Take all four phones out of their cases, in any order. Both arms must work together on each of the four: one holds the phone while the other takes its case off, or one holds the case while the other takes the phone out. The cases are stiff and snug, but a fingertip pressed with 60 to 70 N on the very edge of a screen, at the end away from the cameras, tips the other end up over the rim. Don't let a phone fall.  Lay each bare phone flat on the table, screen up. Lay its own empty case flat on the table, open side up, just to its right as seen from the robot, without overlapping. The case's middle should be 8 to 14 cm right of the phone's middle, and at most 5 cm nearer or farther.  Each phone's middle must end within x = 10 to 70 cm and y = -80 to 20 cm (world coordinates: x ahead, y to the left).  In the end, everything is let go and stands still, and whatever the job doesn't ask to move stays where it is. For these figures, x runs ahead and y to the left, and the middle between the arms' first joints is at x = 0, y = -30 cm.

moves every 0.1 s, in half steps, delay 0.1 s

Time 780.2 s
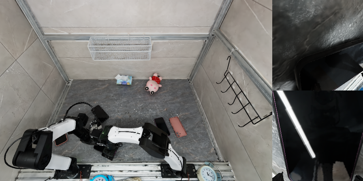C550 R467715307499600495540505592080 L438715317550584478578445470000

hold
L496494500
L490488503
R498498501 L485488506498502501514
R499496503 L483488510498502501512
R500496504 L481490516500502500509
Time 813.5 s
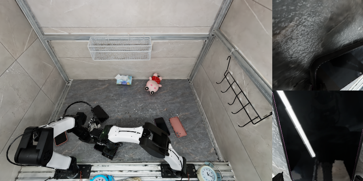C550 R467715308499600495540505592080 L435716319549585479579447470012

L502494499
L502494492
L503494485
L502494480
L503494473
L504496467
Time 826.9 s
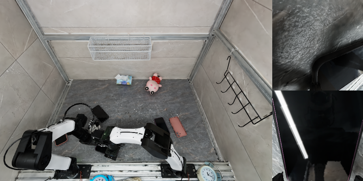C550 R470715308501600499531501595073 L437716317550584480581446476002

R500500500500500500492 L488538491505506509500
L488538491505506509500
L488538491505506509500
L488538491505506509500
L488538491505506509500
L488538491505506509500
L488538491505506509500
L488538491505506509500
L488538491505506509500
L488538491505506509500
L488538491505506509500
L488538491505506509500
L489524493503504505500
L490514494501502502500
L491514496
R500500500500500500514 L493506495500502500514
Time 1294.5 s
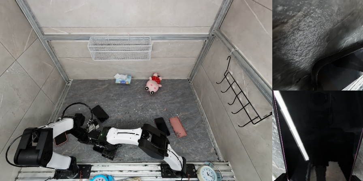C550 R466715307501600499533501594071 L434716318551584479580445474005

R518532494497500490500 L507546496504508502497
R518532494498500492500 L507546496504506502497
R518532494498500492500 L507546496504506502497
R518532494498500492500 L507546496502508503497
R518532494498500492500 L507546496504508502497
R518530494498500492500 L507546496504508502497
R519532496499500491500 L507546496504508502497
R519532496499500491500 L507546496504508502497
R518532494497500490500 L507546496504506502497
R518532494497500490500 L500500500500500500497
R518530494497500490500
R518530494498500492500 L500504493
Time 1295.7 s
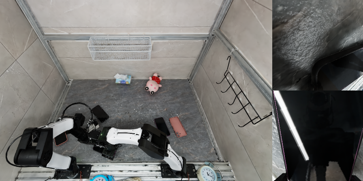C550 R466715307501600499533501594071 L434716318551584479580445474003

R519530496499500491500 L501508495
R519532496499500491500 L501508495
R518530494498500492500 L501508495496500500511
R518530494498500492500 L501508495496500500511
R518530494498500492500 L503508494496500500509
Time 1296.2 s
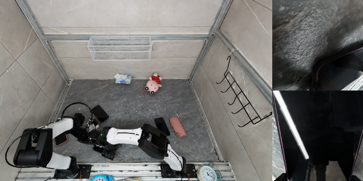C550 R466715307501600499533501594071 L433716318550584479580446474011

R518530494498500492500 L501508495
R518530494498500492500 L501506497
R518530494498500492500 L501506497
R518530494498500492500 L501504497
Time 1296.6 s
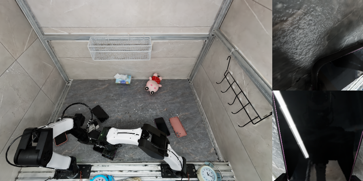C550 R466715307501600499533501594071 L434716318551584478580445475011

R518530494498500492500 L501504497
R518530494499500491500 L501504497
R519530496499500491500 L501504497
R518530494498500492500 L501504497
R518530494497500490500 L501504497
R518530494498500492500 L501504497
R518530494498500492500 L501504497
R518530494498500492500 L501498497
R518530494498500492500 L501492497
R518530494499500491500 L501494497
R518530494499500491500 L501494497
R518530494498500492500 L501494497
R518530494497500490500 L501494497
R518530494497500490500 L501494497
R518530494498500492500 L499494498
R518530494498500492500 L498494501
R519530496499500491500 L498496504
R518530494499500491500 L499496505
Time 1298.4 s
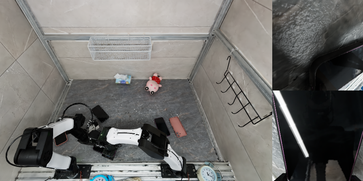C550 R466715307501600499533501594071 L434716317551583477580445475012

R518530494498500492500 L499496505
R518530494498500492500 L499496505
R518530494498500492500 L499498505
R518530494498500492500 L499500505
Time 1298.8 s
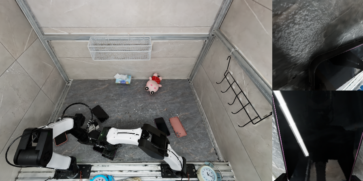C550 R466715307501600499533501594071 L434716317550583477580445476012

R518530494498500492500 L499502505
R518530494498500492500 L499502505
R518530494498500492500 L500502504
R518530494498500492500 L500500504
R518530494499500491500 L500500504
R518530494499500491500 L499502505
R518530494498500492500 L499502503
R518530494498500492500 L499502503
R518530494498500492500 L500500507504500500500
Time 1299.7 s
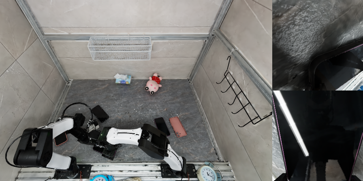C550 R466715307501600499533501594071 L434716317550583477580445475012

R518530494498500492500 L498496513506498499500
R518530494498500492500 L497494515509496499500
R518530494498500492500 L498498513506498499500
R518530494498500492500 L499502510
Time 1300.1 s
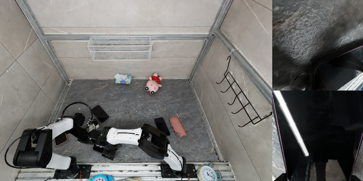C550 R466715307501600499533501594071 L434715318551584480580446474012

R518530494498500492500 L499504505
R518530494498500492500 L498504504
R518530494499500491500
R518530494499500491500
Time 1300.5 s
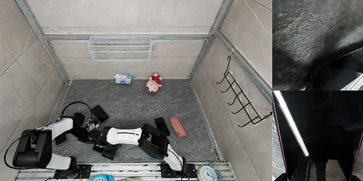C550 R466715307501600499533501594071 L434715319551584481580446473012

R518530494498500492500
R518530494498500492500
R518530494498500492500
R518530494498500492500
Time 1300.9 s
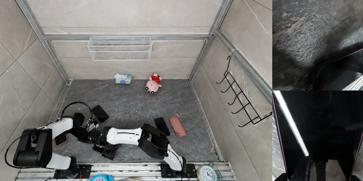C550 R466715307501600499533501594071 L433716319551584481580446474012

R518530494498500492500
R518530494498500492500 L503500498498502501500
R518530494498500492500 L506502494
R518530494498500492500 L505504493496502500500
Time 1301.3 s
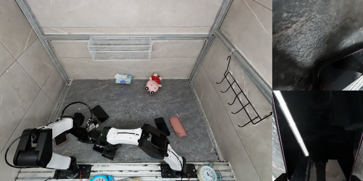C550 R466715307501600499533501594071 L433716319551584481580446474012

R518530494499500491500 L504506491493502500500
R518530494499500491500 L504510486491502501500
R518530494498500492500 L505510485491502501500
R518530494498498492500 L505510476491504501500
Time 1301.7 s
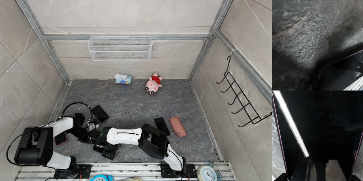C550 R466715307501600499533501594071 L433716319551584479580445475012

R518530494497498490500 L506514466487504501500
R518530494497500490500 L505516469489504502500
R518530494498500492500 L506518471491504501500
R518530494499500491500 L506526475494506501500
R518530494499498491500 L507532477497508502500
R518530494498498492500 L507536480498508504500
R518530494498498492500 L507540480500508504500
R518530494497500490500 L506546483500510504500
R518530494498500492500 L507552484503510505500
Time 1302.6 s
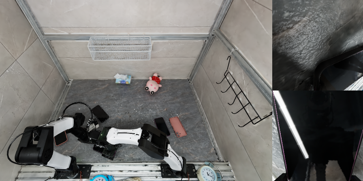C550 R466715307501600499533501594071 L433717319551583479580445475012

R518530494498500492500 L507552484503510505500
R518530494499498491500 L507550489506510506500
R518530494499498491500 L508548493507510505500
R518530494497498490500 L507548491507510505500
R518530494497500490500 L507548491507510505500
R518530494498500492500 L507548491507510505500
R518530494499500491500 L508548493507510505500
R519530496499500491500 L508548493507510505500
R518530494498498492500 L507548491507510505500
R518530494497498490500 L507548491507510505495
R518530494498498492500 L507548491507510505495
R518530494498500492500 L503546489507512508495
R518530494499500491500 L499550487505510509495
R518530494499500491500 L500546493508510509500
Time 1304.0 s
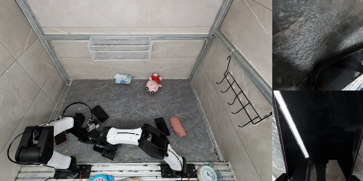C550 R466715307501600499533501594070 L434716319553582478578443475004

R518530494497498490500 L496548486504510511500
R518530494498498489500 L498546485503508510500
R518530494498498489500 L498544489505508509500
R519530496498500489500 L499544487503508510500
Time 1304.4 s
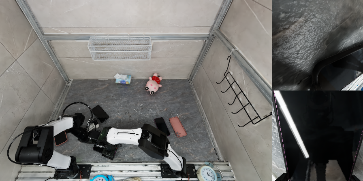C550 R466715307501600499533501594070 L434716319552582479578444474002

R518530494499500491500 L499544487503508510506
R518530494498500492500 L499544487503508510500
R518530494498498489500 L498546485503508510500
R518530494498498489500 L498546485503508510500
R518530494498498489500 L499544487503508510500
R518530494498500492500 L499544487503508510500
R518530494498500492500 L499544487503508510500
R518530494498500489500 L499546487503508510500
R518530494498498489500 L499544487503508510514
R518530494498498489500 L499544487503508510511
R518530494498498492500 L501544486502508508506
R518530494499500491500 L506540483500506504500
R518530494499500491500 L506540483500506504500
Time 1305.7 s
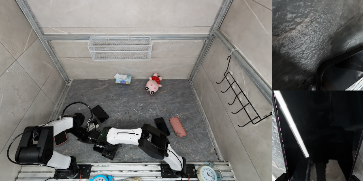C550 R466715307501600499533501594070 L433717319550584479580446473012

R518530494499500491500 L506540483500506504500
R518530494498498489500 L506540483500506504500
R518530494497498490500 L506540483500506504500
R518530494499498491500 L506540483500506504500
R518530494499500491500 L506540483500506504500
R518530494498500492500 L506540483500506504500
R518530494498500492500 L506540483500506504500
R518530494499498491500 L506540483500506504500
R519530496499498491500 L506540483500506504500
R519530496499498491500 L504522479498504504500
R518530494499500491500 L503504477494502501500
R518530494497500490500 L505496474492498502500
R518530494498500489500 L507488473494494501500
R518530494499498491500 L508490474494494501500
R518530494499498491500 L507494473492496502500
R518530494499498491500 L505500474489498502500
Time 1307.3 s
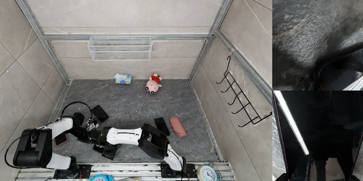C550 R466715307501600499533501594069 L433715320550585482580447473012

R518530494499500491500 L504502472489498502500
R518530494499500491500 L504502475491498501500
R518530494499498491500 L504502475491498501500
R519530496499498491500 L503500477493498500500
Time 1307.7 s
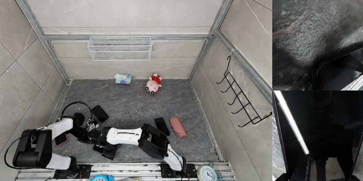C550 R466715307501600499533501594069 L434716318550584480581446475012

R518530494499498491500 L502498487
R518530494498500492500 L501498495
R518530494499500491500
R519530496499500491500
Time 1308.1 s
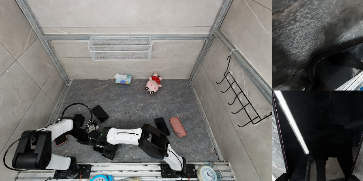C550 R466715307501600499533501594069 L434715316550584479581446477012

R519530496499498491500 L499500505
R518530494499498491500 L498500513504500500500
R518530494499498491500 L499500519
R519530496499500491500 L499498522506502499500
R519530496499500491500 L499500522506500499500
R518530494499500491500 L499500522506500499500
R518530494499498491500 L499500522506502499500
R518530494499498491500 L499500522506502499500
R518530494499498491500 L499500522506502499500
R519530496499500491500 L499500519506502499500
R518530494499500491500 L499498514506502499500
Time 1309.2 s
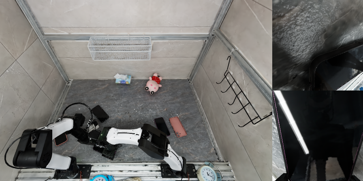C550 R466715307501600499533501594069 L434715318551584479580445476012

R518530494499498491500 L498500508
R519530496499498491500 L498500504
R518530494498498492500
R518530494499500491500
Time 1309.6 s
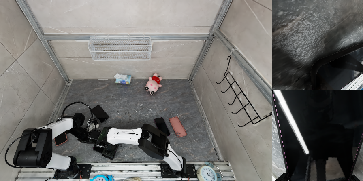C550 R466715307501600499533501594069 L434715319551584480580445474012

R518530494499500491500
R519530496499500491514
R518530494499498491500
R517530493497498490496
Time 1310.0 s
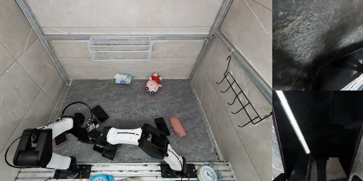C550 R466715308501600500533500594078 L434715319551584480580445474012

R514530487495498491489
R515530489498498492494
R518528494499498491500
R517528493499498491500
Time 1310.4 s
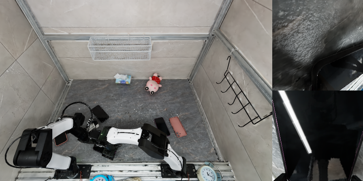C550 R466715307501600498534501594072 L434715319551584480580445474012

R518528494499498491500
R517528493499498491500
R517528493499498491500
R518530494499498491500
R518530494499498491500
R517528493499498491500
R517528493499498491500
R518528494499498491500
R518528494499498491500
R508510498500500496500
R498492501500500500500
R497490502
R494488501503498501500
R492488502
R492490502
R492490502
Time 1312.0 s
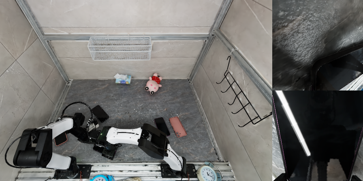C550 R466715307501600498534501594072 L434715319551584480580445474012

R492490502
R492490502
R492490502
R494490501
R498492501
R500494500
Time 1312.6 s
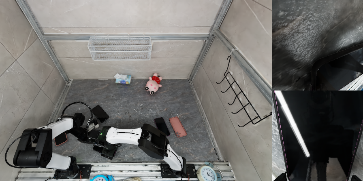C550 R465715308500600499533501594072 L434715319551584480580445474012

R500496500
R500496500
R500496500
R500496500
R500496500
R500496500
R500496500
R500496500
R500496500
R500496500
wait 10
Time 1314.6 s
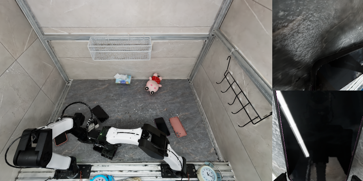C550 R465714308500600500533500594072 L434715319551584480580445474012

hold
hold
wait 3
R500500500500500500515
R497498499500500500515
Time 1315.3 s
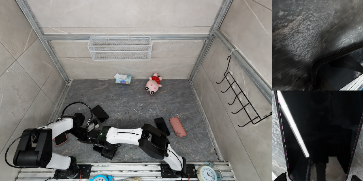C550 R465714308500600500533500594078 L434715319551584480580445474012

R497502499500500500508
R497504499
R497506499
R497508499
R497514499
R497520499
R499520498
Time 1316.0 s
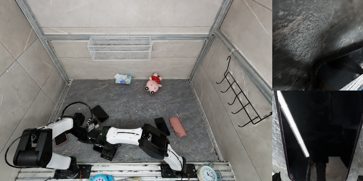C550 R465714308500600500533500594086 L434715319551584480580445474012

R499518498
R499516498
R499514498
R499514498
